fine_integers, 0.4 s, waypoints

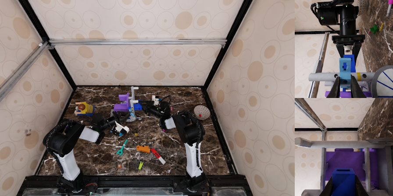R 449 -20 150, 51 86 0, -1 0 -100, 30. L 360 52 159, 48 -88 2, 3 0 -100, 17. Camera -109 -58 888, 64 -1 -77, 0 -100 1
44903,-1964,15023,-15299,4216,-4123,2996,36033,5227,15946,-4572,19232,-19405,1729

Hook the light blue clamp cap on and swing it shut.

44903,-1964,15024,-15305,4226,-4108,2402,36136,5228,15219,-4849,19476,-19341,1193
